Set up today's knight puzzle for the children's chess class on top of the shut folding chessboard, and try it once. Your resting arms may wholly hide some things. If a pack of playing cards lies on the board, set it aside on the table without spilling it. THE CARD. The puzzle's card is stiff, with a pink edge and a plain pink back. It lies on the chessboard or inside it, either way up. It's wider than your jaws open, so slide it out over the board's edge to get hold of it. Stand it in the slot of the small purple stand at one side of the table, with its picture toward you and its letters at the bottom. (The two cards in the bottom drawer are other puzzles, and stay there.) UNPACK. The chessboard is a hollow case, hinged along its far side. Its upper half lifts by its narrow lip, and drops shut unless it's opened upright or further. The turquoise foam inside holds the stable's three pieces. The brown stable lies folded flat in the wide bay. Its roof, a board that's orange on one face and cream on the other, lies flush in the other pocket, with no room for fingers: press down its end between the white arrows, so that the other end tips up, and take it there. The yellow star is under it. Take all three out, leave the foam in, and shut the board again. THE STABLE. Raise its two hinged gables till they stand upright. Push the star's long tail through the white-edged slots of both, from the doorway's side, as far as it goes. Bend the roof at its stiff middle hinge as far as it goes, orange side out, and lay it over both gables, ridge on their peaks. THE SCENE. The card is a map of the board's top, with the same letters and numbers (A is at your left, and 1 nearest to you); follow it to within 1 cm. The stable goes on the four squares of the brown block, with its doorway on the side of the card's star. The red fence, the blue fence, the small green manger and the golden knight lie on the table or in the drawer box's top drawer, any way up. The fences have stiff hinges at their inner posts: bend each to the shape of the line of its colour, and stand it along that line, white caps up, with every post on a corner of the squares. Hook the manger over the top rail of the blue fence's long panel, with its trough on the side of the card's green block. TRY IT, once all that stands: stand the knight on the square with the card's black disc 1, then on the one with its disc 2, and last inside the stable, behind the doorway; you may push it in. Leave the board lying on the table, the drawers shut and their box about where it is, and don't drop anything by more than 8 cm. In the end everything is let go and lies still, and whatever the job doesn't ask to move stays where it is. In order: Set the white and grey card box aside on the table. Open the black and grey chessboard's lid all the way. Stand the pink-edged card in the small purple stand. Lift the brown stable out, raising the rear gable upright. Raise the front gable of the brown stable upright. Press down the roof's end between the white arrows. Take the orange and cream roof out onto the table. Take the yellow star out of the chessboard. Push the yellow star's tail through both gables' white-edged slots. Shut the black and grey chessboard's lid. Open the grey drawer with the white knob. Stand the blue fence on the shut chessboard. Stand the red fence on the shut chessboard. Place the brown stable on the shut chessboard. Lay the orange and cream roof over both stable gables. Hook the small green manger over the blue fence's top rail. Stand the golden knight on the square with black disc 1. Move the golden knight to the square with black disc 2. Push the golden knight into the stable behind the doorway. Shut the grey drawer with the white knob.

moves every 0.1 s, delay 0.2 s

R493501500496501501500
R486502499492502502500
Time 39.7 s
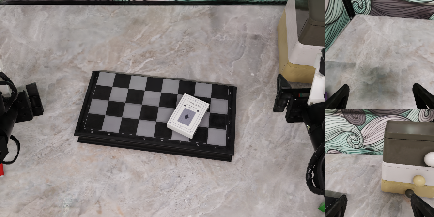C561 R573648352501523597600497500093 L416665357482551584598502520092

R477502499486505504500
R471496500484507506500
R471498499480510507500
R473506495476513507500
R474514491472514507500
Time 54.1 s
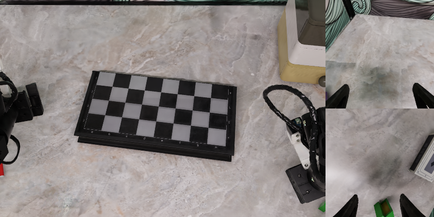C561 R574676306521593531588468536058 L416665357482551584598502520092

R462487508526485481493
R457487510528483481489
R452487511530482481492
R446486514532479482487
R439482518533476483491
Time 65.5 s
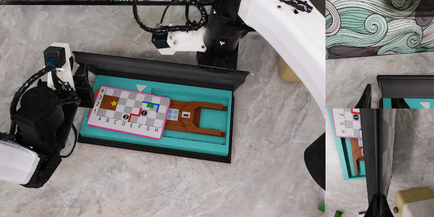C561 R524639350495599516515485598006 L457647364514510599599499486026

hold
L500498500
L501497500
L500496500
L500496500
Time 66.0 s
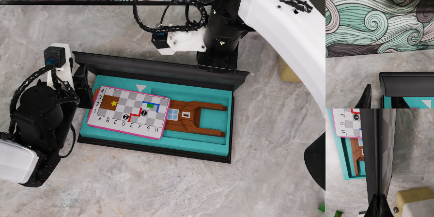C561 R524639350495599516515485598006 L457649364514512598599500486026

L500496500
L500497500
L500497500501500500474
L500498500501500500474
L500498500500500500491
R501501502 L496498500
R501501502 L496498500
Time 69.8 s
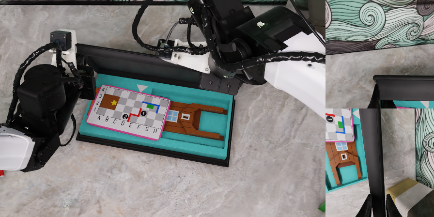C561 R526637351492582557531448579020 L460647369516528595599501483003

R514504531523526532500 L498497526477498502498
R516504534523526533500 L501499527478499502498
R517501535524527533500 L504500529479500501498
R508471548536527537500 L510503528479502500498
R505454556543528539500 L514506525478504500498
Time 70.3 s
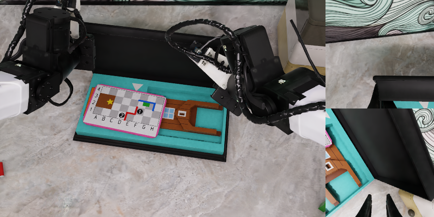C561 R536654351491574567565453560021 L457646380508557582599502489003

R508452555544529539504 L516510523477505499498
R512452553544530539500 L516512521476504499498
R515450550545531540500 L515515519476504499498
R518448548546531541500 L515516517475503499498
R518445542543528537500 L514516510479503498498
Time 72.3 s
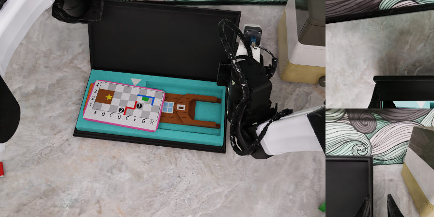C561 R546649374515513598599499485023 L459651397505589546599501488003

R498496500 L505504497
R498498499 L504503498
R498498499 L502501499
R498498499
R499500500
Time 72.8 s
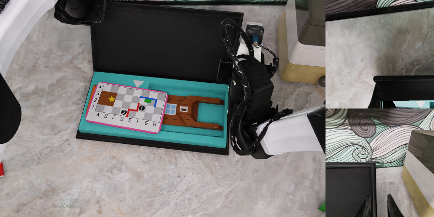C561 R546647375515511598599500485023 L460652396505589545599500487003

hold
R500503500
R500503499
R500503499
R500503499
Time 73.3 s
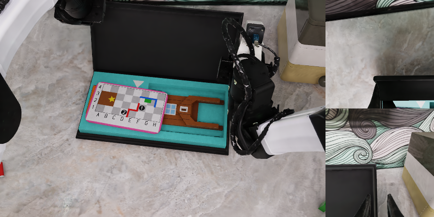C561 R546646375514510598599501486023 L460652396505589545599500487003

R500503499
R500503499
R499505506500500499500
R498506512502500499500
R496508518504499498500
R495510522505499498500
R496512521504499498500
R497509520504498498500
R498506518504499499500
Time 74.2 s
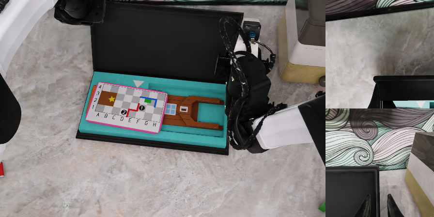C561 R545649380513507599599500486024 L460652396505589545599500487003

R500507516
R499508512
R499509509
R499508506
R500508505
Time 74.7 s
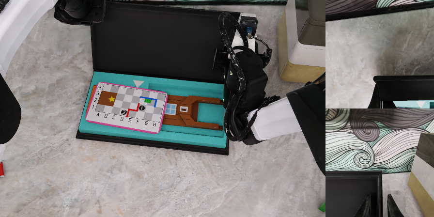C561 R544649385513504599599501487024 L460652396505589545599500487003

R500508504
R500508504
R500508504
R500508504
R500507503
R501504501
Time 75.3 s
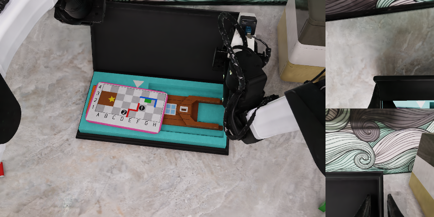C561 R544650385513504599599500487024 L460652396505589545599500487003

R501504501
R500504501
R500504501
R500504501
R500503501
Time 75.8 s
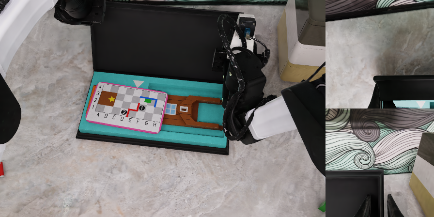C561 R544650386513503599599500487024 L460652396505589545599500487003

R500503500
R500503500
R500503500
R500503500
R500503500498500500476
R500503500498500500476
R502503499498500500491
R500503499
R500503499
R500503499
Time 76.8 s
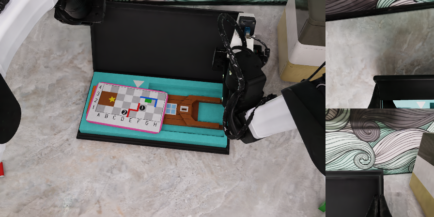C561 R544650386512503599599500488003 L460652396505589545599500488003

R500503499
R500503499
R500504499
R500503499
R500503499
R500503499
R500503499
R500503499
R500503499
R500503499
R500503499
R500504499
R500503499
R500503499 L501500499500501501518
R500503499 L501500499500501501518
R501503498 L500499500500499500513
R500503498 L494498503501494499500
R500503498 L494498503501493499500
R500503498 L494498503501493499500
R500503498 L494495497501494499500
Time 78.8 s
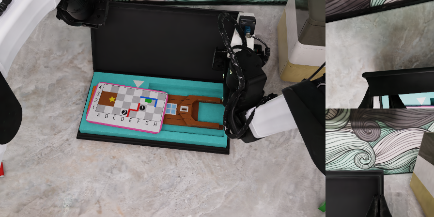C561 R544650386512503599599500488003 L462653395507590544598501481020

R501503498 L494492491501495500500
R501506502495501500498 L494490488501497501500
R501509506490500501498 L494486488502497500500
R501515512484500502498 L494484493504498500500
R502519517479500503498 L494484497504498500500
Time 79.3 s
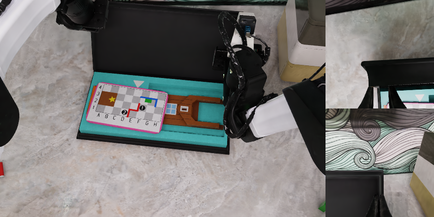C561 R544651387512506599599500488003 L462653391507591541599500484020

R502523518476500503498 L490486503505496501500
R502525518475500504498 L486489507505495501500
R501526516475500504498 L484490508505495502500
R501527514475499505498 L484490507505495502500
R500528514475499505498 L484490507505495502500
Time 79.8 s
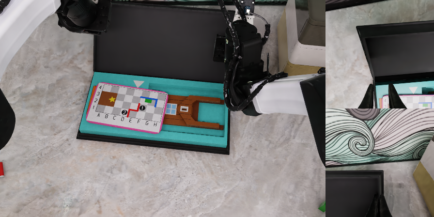C561 R546658394511535593599500488003 L465652388509591540598498482020

R499528513476499505498 L487490507505496502500
R499529511476498506498 L489491508505497502500
R499529509476498506498 L490495507504497501500
R498529507476498506498 L492499505502498501500
R499530505476499506498 L495502502
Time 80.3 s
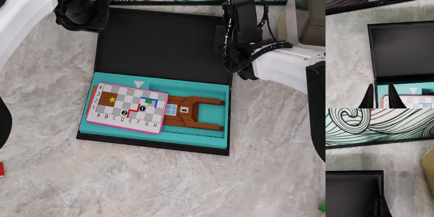C561 R547669399509564577599501487003 L463649389508590544599499484020

R499530503476499505498
R498530501476499504498 L502502500
R498524500480499503498 L502502499
R498518499485499503498 L502502499
R498511499491499502498 L502502499
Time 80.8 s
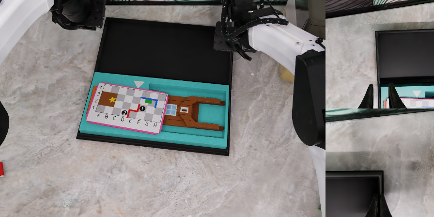C561 R547680401506585552599501487003 L461649390507589545599500485020

R498506500495499502498 L502502499
R497501503499498501518 L502502499
R496499504500498501518 L502502499
R497500505501498501514 L501502499
R496499508503498501500
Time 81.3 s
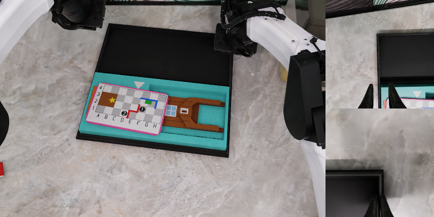C561 R547683399505590543599501486019 L461649390507589545599500485020

R496499510504499501500
R496499510504499501500
R497499510504499501500
R498499508503499501500
R498499506
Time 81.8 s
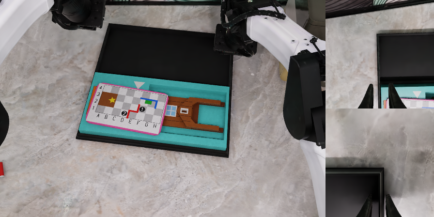C561 R547683399504590543599502487019 L461649390507589545599500485020

R499499504
R499499502
R499499502
hold
hold
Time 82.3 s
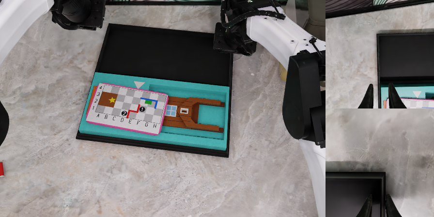C561 R547683401504590544599502487019 L461649390507589545599500485020

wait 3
R500494500 L504505496497500501506
R500489500 L508508493496500501506
R500481499 L516516486492501501518
R501475497 L525522481489501501515
R502478494 L537534471483502502532
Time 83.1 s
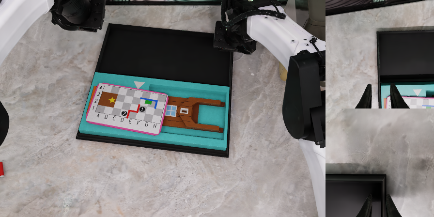C561 R546681402503589546599503487019 L462650388506590542599501485031

R503481493 L544542463479502503524
R503486492 L542542461478502504530
R503488492 L536539461478501504518
R503491492 L525530469482499503518
R503492493 L517523474485498503509
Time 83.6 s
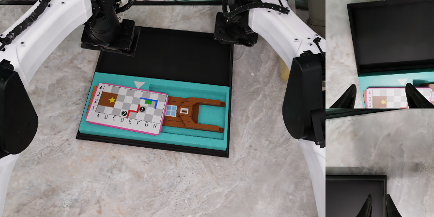C561 R546676403503589546599503487019 L479663376504598521598501478080

R502492493 L510516480489498502508
R502492494 L507512486492498502500
R502492494 L503508491494498501500
R502491495 L503507494496499501500
R502491497 L502507496497499501500
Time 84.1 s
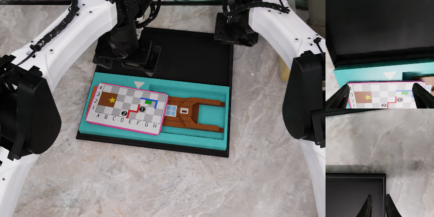C561 R546676402503589545599503487019 L483667369502599510598500478091

R502490499 L501507496
R501489500 L502507497
R500489501 L502507497
R500491501 L502506497
R501495501 L501504498
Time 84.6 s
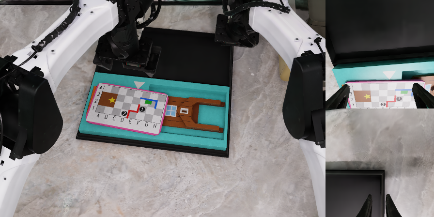C561 R547675401503590544599502487019 L483668369501600509598500479091

hold
R500504500
R500505500
R501504500
R501504500
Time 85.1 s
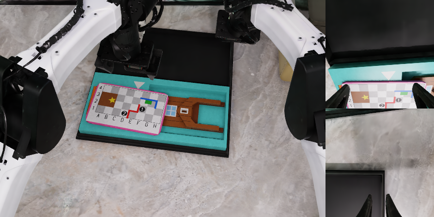C561 R546673401503589545599503487019 L483669368501600508598501479091

R501504500
R500504500
R500504500
R500504500
R500498500 L500506500
R500492500 L501512500
R502482493500499499500 L502518499
R503474487 L503520499
R501468473502495496500 L504515501
R499458463505492494500 L506510503
R492455458509488492500 L505506502
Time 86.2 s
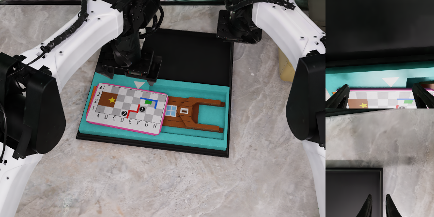C561 R548671397505590542599501488019 L483676367500600505598501479091

R484455460513484490500 L504504501
R477463458515481488500 L503502500
R476470454515479485500 L503501500
R473476449517476483505 L502501500
R470476447518474481505 L502501500
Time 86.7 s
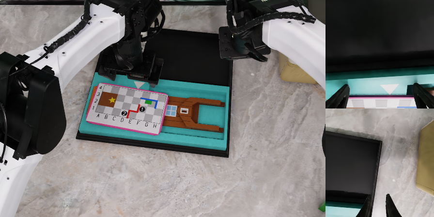C561 R543659374508587549599487507019 L484677368500600507598501479091

R465479445520471479505 L502501495
R462480444522470478500 L501501490
R460487444522470477500 L500501486
R459491443522470476500 L500501483
R457496446522470476505 L499502479497500499500
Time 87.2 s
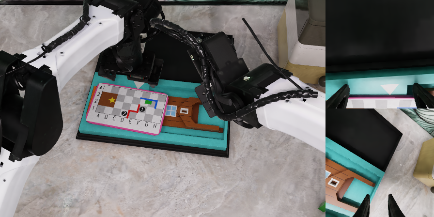C561 R529656346506575566581457540026 L484677368501599511598501479091

R456501447523470476505 L498502476496499500500
R454508451523471476505 L497502474495499500500
R451513453523471476500 L497502473494499500500
R449524466521474479500 L496502472494499500500
R449537475519476480500 L495502471494499500500
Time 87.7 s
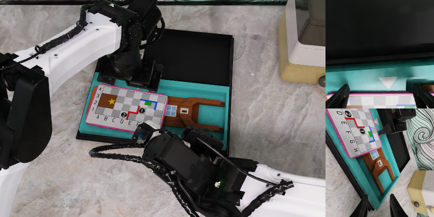C561 R509660320493558581538426556032 L484677364502599513598501479091

R462535492515484486500 L495502471494499500500
R473525504511490493500 L495502472494499500500
R481510509508495500500 L496501476494499501500
R486504509506498502500 L496502479494499501500
R491501506504499502500 L497501483495499501500
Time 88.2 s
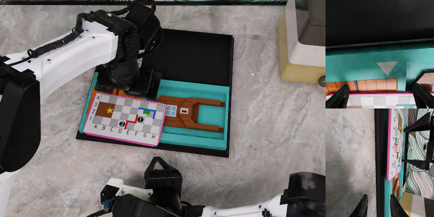C561 R495675314484549586507414551032 L483677358502599513598501480091

R495501505503500502500 L496501484495499501500
R496499504502501502500 L496502484494499501500
R497500503 L496502485494499501500
R498502503 L496501485494499501500
R498502502 L496502485494500501500
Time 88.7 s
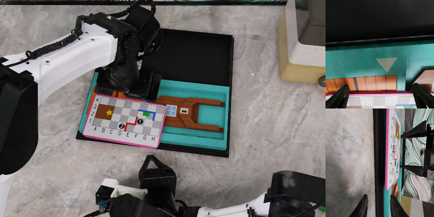C561 R493675315482547587507413548032 L483677357502599513598500481091

R498501502 L497501487495500501500
R498499502 L497501491496500501500
R498498502 L498501495
L499501498
hold
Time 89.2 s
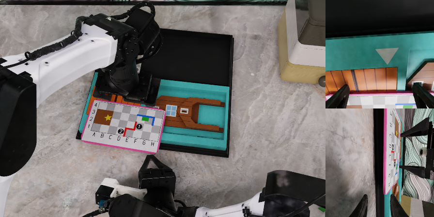C561 R493675316483546587508412547032 L482677354501600509598500481091

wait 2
L500501502
L500501502
L500501502
L500501503
L500501503
L501501503
R500503503 L500497504
R499506506 L501494505
R498507509500499500500 L501488506
R496505509 L502482508
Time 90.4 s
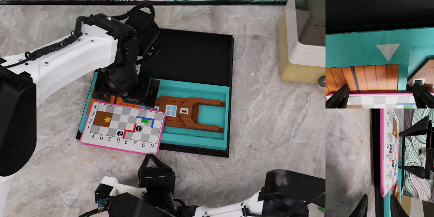C561 R493676317484546588509412547032 L482677352501600506598500481091

R493501510 L503474511504500499500
R491499510500497501500 L503469512505500499500
R491499511500497501500 L498467512505500499500
R492500511500496500500 L494464512505500500500
R492500510499496500500 L483464513505500500484
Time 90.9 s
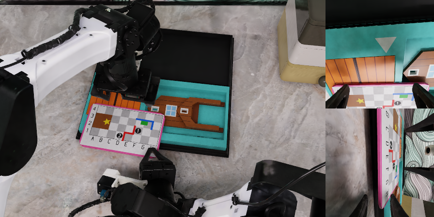C561 R493677322485545588509412546032 L482671352501600503598500481091

R492500510499496500500 L473463515506500499484
R491499507499496500500 L464462517506500499477
R492500505499496500500 L462456517508501498486
R493501501499497500500 L464453516509502498479
R494501499499497500500 L466451516510503498486
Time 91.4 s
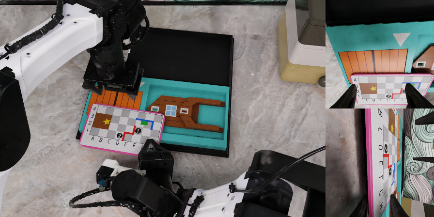C561 R493677326484545588509412546032 L472666353499600499599501483063

R495501499499497500500 L469455515510503498483
R496501498499497500500 L471457515510503499490
R495501498499497500483 L478462514510503499490
R496500499500498500483 L484465514510503499495
R498494501500498500486 L490469512510503499500
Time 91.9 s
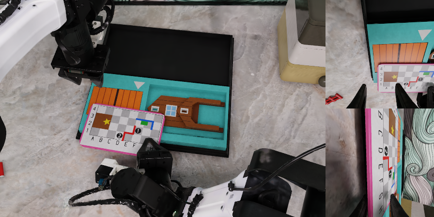C561 R492677326483545588508412547025 L460658355500600499599500483038

R500491501499498499493 L493471512510502499500
R501487502498499499492 L495473512510501499500
R502483503498499499494 L496473513511501498500
R503483502497498498494 L496473514511501498500
R504486501496498496500 L496474514511501498500
